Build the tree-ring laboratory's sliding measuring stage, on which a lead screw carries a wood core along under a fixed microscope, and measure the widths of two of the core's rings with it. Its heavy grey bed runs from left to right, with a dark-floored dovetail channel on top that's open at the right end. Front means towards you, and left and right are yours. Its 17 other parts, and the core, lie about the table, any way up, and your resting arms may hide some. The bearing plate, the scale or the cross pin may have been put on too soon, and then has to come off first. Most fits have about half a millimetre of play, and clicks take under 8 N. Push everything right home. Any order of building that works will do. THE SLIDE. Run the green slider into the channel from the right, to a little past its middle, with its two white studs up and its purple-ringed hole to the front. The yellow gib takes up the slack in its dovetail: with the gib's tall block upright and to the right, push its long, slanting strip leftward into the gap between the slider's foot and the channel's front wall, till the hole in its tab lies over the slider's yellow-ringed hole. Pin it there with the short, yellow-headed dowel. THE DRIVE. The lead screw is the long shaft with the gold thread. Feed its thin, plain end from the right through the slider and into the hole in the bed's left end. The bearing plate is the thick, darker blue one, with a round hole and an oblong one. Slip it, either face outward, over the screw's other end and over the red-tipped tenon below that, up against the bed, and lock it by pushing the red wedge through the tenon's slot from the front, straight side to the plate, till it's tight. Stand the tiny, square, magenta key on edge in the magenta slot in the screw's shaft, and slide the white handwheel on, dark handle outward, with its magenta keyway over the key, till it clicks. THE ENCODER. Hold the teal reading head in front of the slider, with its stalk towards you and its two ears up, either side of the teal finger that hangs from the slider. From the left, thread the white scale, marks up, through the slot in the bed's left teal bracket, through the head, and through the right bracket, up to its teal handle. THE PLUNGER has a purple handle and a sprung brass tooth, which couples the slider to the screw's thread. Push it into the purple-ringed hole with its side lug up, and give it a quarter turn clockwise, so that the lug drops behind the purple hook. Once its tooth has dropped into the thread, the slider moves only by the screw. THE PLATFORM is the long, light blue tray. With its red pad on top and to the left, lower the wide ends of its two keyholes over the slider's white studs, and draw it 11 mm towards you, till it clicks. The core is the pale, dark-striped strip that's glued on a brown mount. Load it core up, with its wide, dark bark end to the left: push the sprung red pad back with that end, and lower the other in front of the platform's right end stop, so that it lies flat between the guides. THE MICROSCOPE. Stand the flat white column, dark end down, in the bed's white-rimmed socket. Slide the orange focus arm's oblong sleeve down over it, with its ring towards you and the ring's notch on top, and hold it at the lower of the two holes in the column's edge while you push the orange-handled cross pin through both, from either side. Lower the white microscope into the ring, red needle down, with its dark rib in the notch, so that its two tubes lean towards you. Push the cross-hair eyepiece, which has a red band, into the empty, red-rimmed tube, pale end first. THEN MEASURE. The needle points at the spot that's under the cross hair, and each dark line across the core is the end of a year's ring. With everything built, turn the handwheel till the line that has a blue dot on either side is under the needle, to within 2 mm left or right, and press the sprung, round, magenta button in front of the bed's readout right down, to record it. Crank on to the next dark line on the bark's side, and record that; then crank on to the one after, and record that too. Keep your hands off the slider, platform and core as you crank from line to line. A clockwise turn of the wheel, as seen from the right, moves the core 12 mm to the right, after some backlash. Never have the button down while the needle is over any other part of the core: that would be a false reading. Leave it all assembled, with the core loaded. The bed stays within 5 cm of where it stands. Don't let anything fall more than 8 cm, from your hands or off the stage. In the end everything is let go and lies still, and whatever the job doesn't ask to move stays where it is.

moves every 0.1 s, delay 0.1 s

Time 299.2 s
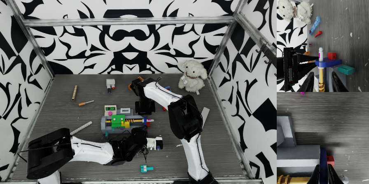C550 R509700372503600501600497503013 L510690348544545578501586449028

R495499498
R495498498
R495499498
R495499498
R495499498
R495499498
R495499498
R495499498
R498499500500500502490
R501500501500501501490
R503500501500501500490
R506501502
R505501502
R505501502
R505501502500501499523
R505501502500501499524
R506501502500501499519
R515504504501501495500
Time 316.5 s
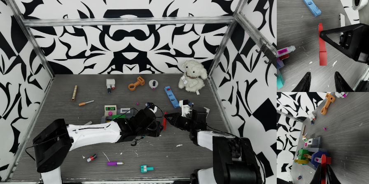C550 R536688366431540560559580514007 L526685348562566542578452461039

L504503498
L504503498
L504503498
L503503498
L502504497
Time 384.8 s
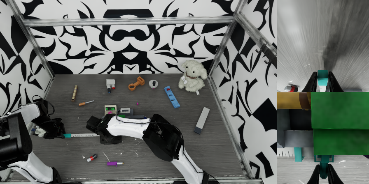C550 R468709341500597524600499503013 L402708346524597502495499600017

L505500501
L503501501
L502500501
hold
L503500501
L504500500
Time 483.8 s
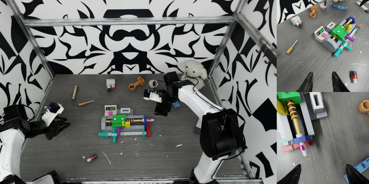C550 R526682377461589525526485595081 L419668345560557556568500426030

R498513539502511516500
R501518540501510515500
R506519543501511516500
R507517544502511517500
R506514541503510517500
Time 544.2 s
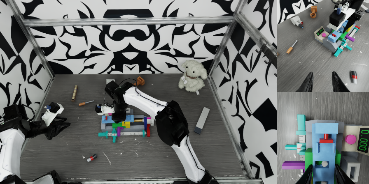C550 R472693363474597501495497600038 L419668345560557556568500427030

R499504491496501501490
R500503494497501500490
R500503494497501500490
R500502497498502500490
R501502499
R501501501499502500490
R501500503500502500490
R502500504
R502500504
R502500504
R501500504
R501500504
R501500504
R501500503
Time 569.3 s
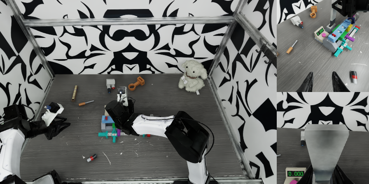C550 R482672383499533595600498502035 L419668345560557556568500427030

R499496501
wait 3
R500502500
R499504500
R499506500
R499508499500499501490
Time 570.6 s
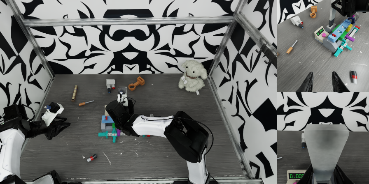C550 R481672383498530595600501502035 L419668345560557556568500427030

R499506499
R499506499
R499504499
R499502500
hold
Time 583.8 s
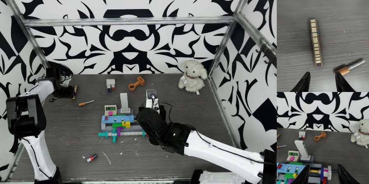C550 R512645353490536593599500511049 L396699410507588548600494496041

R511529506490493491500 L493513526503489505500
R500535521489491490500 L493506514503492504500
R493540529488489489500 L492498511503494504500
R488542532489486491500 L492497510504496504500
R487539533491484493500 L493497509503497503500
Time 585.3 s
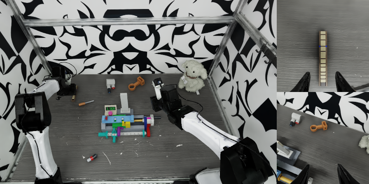C550 R525666383475554580593490535049 L394703417497586551600500507041

R500525522500486500500
R500521526501485501500
R502521529502485501500
R497519537502488501500
R484511541503488501500
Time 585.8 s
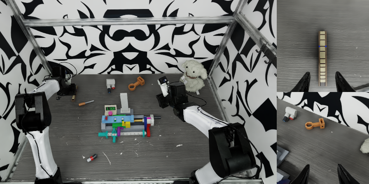C550 R531674392469556577590490543049 L394703417497586551600500507041

R477506545504489502500
R475510544503490502500
R476518541502492501500
R476523540500492501500
R482521527500494501500
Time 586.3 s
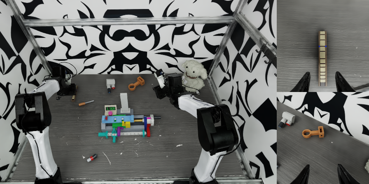C550 R527677409462553576586490550049 L394703417497586551600500507041

R481523525500493501500
R480526526500493501500
R476530535500493501500
R480529525499494501500
R480533521499493501500
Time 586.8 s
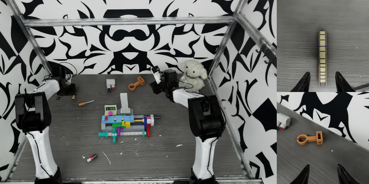C550 R523682422460552575584489552049 L394703417497586551600500507041

R480534521499493501500
R479534526500493501500
R481534520499494501500
R482534513498494501500
R483530510499494501500
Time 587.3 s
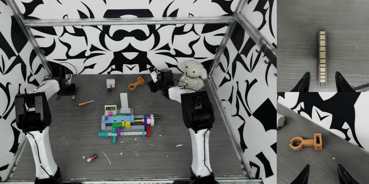C550 R519692432457552574583490555049 L394703417497586551600500507041

R484528509499494501500
R485528507499494500500
R486528505499495500500
R486527504499495500500
R486526504498495501500
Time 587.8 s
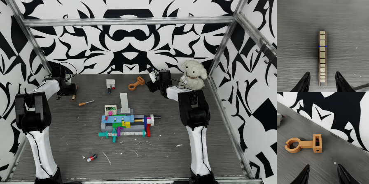C550 R517696436456551574582490557049 L394703417497586551600500507041

R487526504498495501500
R487526503498495501500
R488526501498495500500
R489524499498496500500
R490522498498496500500
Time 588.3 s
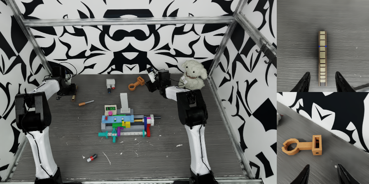C550 R516698438455551573581490557049 L394703417497586551600500507041

R490520497498496501500
R490520497498496501500
R490520497498496501500
R491519497498497500500
R494513498
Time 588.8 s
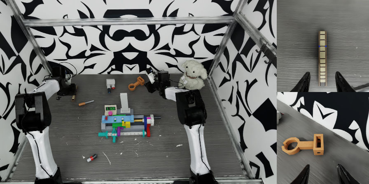C550 R515700438454551572580490559049 L394703417497586551600500507041

R497504500
R500497501
R501496502
R501497501
R501498501
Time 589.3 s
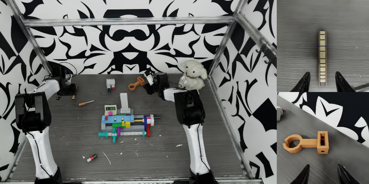C550 R513704437452552571579491560049 L394703417497586551600500507041

hold
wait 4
L500508505
L499514510
L499518512
L499523514
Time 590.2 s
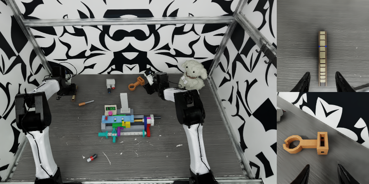C550 R513703438452552571579491560049 L394703418497586551600500507041

L499526513
L500524512
L500520512
L500515511
L500514511
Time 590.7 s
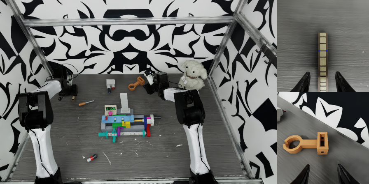C550 R513703438452552571579491560049 L394708420497587550600500507041

L500516511
L500519511
L500519509
L501516507
L501513506
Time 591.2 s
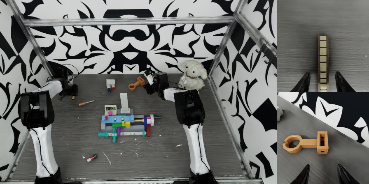C550 R514703438452552571579491560049 L394710422497586550600500507041

L501511506
L501511506
L501511506
L501510504
L500507502
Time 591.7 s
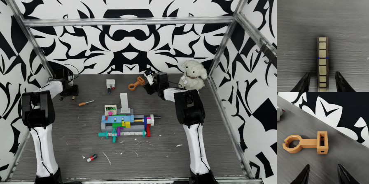C550 R514703438452552571579491560049 L394712423497586551600500507041

L500503501
hold
hold
hold
hold
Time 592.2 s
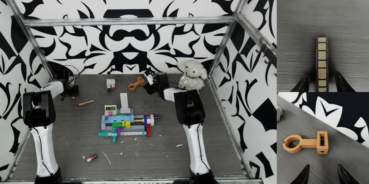C550 R514703438452552571579491560049 L394713424497586551600500507041

L500500500500500500467
L500500500500500500467
L500500499500500500482
L500500499500500500490
L500500499500500500490
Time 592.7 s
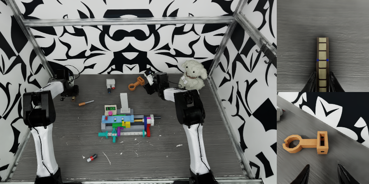C550 R514703438452552571579491560049 L394713424497586551600500507019

L500500499500500500490
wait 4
L499487498
L498474497
L498458487499504501490
L498442478499508501490
L500428466499513501490
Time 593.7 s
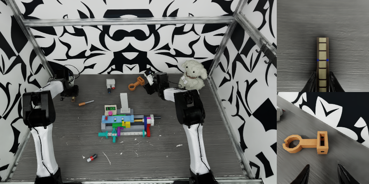C550 R514703438452552571579491560049 L394713423497587549600500507019

L500422458500516501490
L502429447499518501490
L505441440497519500490
L510452436495521500490
L513455435495521499490
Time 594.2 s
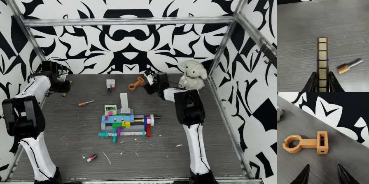C550 R514703438452552571579491560049 L394685408503587550599502489019

L516458434497521499490
L518459432498522498490
L528467443498523498490
L536475455498524497490
L536486468498520497490
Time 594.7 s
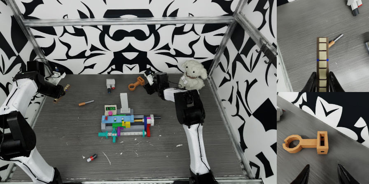C550 R514703438452552571579491560049 L398671389512588547595503469019

L542494472497521497490
L547494474498522497490
L544491478499520497490
L545488477500521497490
L544487475501521497490
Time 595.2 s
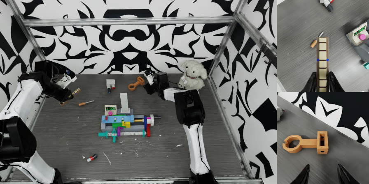C550 R514703438452552571579491560049 L413669382525588540584501446019

L540488476501519496490
L541488473500520496490
L542489471500521496490
L538490472500519496490
L539489468500521496490
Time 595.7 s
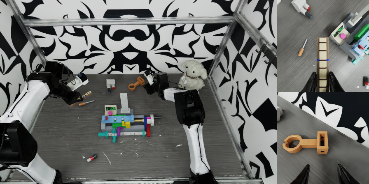C550 R514703438452552571579491560049 L428667377534588534569501428019

L539488466500521496490
L535489468500519496490
L536489465499520495490
L535489463499521495490
L531490465499519496490
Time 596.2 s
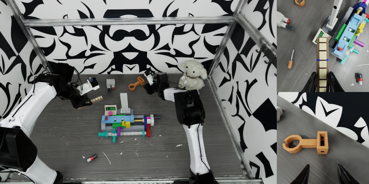C550 R514703438452552571579491560049 L441665370542587526551501414019

L535493464499521495490
L537495465499522495490
L528496471499518495490
L529504481499516495490
L529512491499514495490
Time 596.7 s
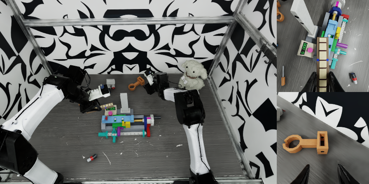C550 R514703438452552571579491560049 L454664362548586516529501404019

L531518498499513495490
L536525501498514495490
L535527503499513495490
L533525502499512495490
L524516500499509495490
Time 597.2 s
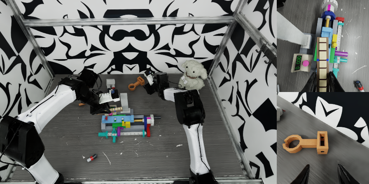C550 R514703438452552571579491560049 L465673364551585509516501401019

L520512498499508495490
L517511497499507495490
L518512495499507496490
L517513493498507496490
L514511493497506496490
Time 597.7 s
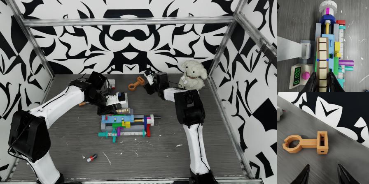C550 R514703438452552571579491560049 L472679366553584507509503400019

L510507493497505496490
L507507492497504497490
L506508491497504497490
L505510490497504497490
L505511491497504497490
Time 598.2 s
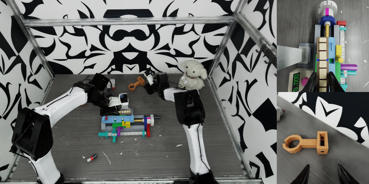C550 R514703438452552571579491560049 L474682367554584507507503400019

L505509491496503497490
L505506491496503497490
L505503491497503497490
L504502490496503497490
L504501490496503497490
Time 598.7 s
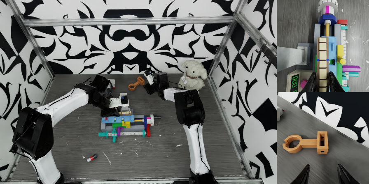C550 R514703438452552571579491560049 L475684367554584507507504400019

L503501490496503498490
L502502491496503498490
L501502492497502499490
L500502494
L499501496
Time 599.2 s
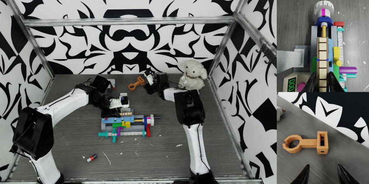C550 R514703438452552571579491560049 L476684365557582503504501400019

hold
hold
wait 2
L500502501
L499505502
L499507503
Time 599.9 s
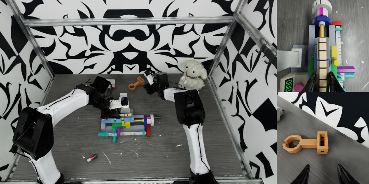C550 R514703438452552571579491560049 L475685364556583502504499400019

L499508505
L500508506
L500509506501499499490
L500506506
L500503506
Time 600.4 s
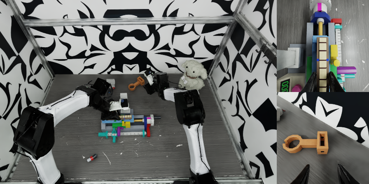C550 R514703438452552571579491560049 L475688363556583501504499400019

L501501506
L501500505
L501500504
L500501504
L500501503
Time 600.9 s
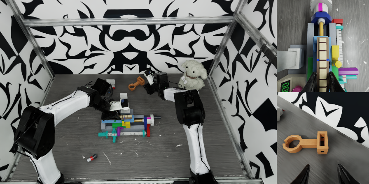C550 R514703438452552571579491560049 L476688364557582502503500400019

L499501502
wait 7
L498500500
L496500500
L495500500
L494499500
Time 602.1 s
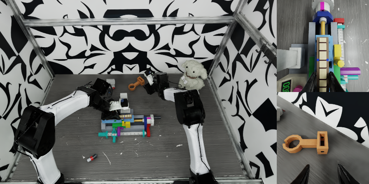C550 R514703438452552571579491560049 L475689365557582502504499400019

L494499500500500501490
L493499500
L491500500
L490500500
L491500500501499503490
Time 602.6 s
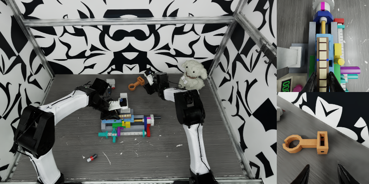C550 R514703438452552571579491560049 L474689365558581502505499400019

L492500499501499503490
L492500500501499503490
L492500500502499503490
L493499501502499503490
L493498500502499503490
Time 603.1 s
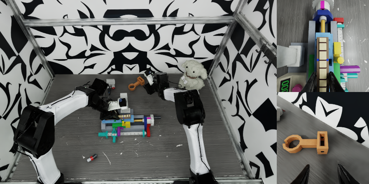C550 R514703438452552571579491560049 L474689365558581501505498400019

L494498501502500503490
L495498501502500503490
L497497502
L498497502
L500496502
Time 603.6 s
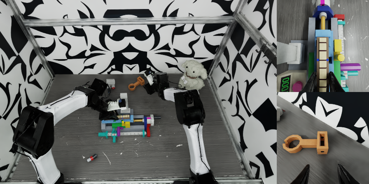C550 R514703438452552571579491560049 L472690365556583502505499400019

L501496502
L501496502
L501496502
L501496502
L501497502
L501497502
L501497502
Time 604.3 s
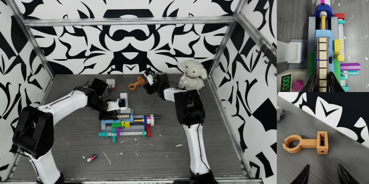C550 R514703438452552571579491560049 L472690365555583502505499400019

L502498501
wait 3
L502501498
L502501496499501500490
L502502495
L502502494499502502490
L502503495499502503490
L502504495499501504490
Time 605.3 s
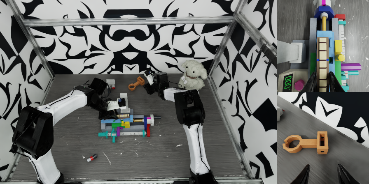C550 R514703438452552571579491560049 L472689365556583503505500400019

L502504496499501504490
L501505495498501503490
L501505495498501502490
L501505495498501502490
L501506495498501502490
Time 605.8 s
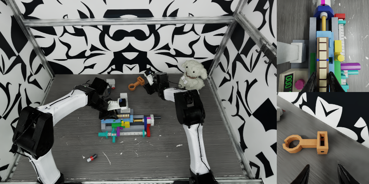C550 R514703438452552571579491560049 L472688365554584503504501400019

L501505496
L500505497
L500505497
L500504498
L500504498
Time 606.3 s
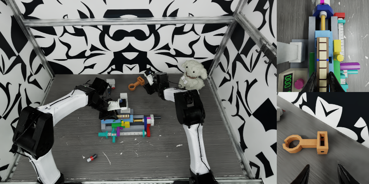C550 R514703438452552571579491560049 L472689365553585503504501400019

L500504498
L500504499
L500504499
L500504499
L500502500
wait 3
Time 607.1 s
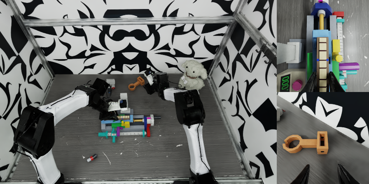C550 R514703438452552571579491560049 L472690364552585501504499400019

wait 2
L500500501500499499490
L499500503500498499490
L499500503
L499501503500497499490
L499502503500497499490
L499502503500497499490
L499503502
L499504501
L499505501
L499506500
L499506500
L499506500
L499506499
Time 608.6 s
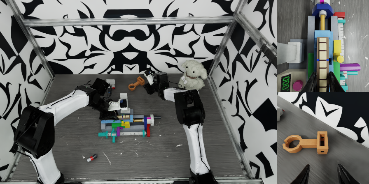C550 R514703438452552571579491560049 L472690364553585502505499400019

L499506499
L499506499
L499504500
L499502500
L499502499
L499503499
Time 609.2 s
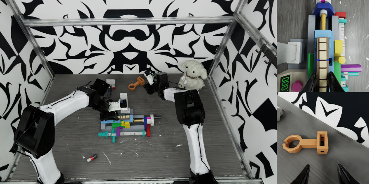C550 R514703438452552571579491560049 L473690365553585503506500400019

L499502499
L499502499
L499502498
L499502499
L499502498
L499502498
L499502499
L499503498
L500503498
L500504497
L499505497
L499506497498500501490
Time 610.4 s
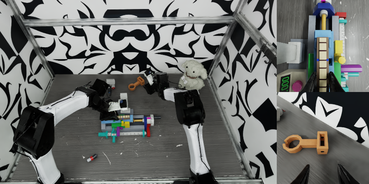C550 R514703438452552571579491560049 L473690365553585503506500400019

L498507496497500502490
L498508496497500502490
L498508496497500502490
L499507497
L500506497498501501490
L500503498
L501501499499501500490
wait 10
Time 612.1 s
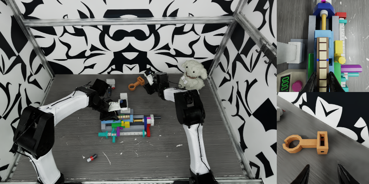C550 R514703438452552571579491560048 L473690365553585503506500400019

hold
L501501500500500500514
L501501500500500500513
L501499500500500500510
L501495501
